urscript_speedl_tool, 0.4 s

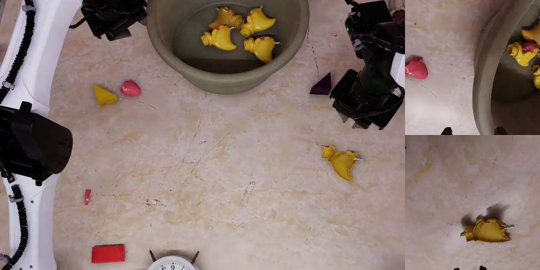R 246 734 335, 0 100 -2, 77 -1 -63, 16. L -152 654 498, 24 94 24, 85 -32 42, 34. Camera 850, -4 92 39, 100 4 0

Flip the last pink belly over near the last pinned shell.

speedl(in_tool([0.000, 0.000, 0.000, 0.00, 0.00, 0.00]), a=5) # right
rq_move(212) # right
speedl(in_tool([0.086, -0.135, 0.112, 0.30, -0.23, -1.05]), a=5) # left
rq_move(161) # left
